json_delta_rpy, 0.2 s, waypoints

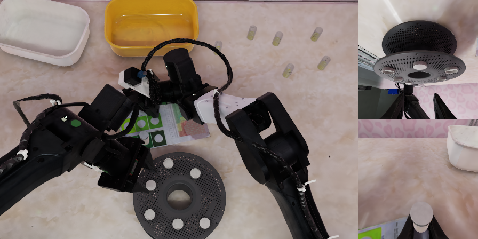R 435 116 20, 4 94 -33, 100 -4 2, 20. L 201 42 126, -19 -55 -81, 94 -34 1, 41. Camera 20 -6 877, 38 -2 -92, -1 -100 2

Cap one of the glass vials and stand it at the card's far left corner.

{"right": {"position": {"x": -0.3, "y": -0.1, "z": -0.3}, "rotation": {"roll": 0.0, "pitch": 0.4, "yaw": 0.4}, "grip": 0.45}, "left": {"position": {"x": 0.3, "y": -1.0, "z": -6.1}, "rotation": {"roll": -0.1, "pitch": -0.1, "yaw": 0.0}, "grip": 0.45}}
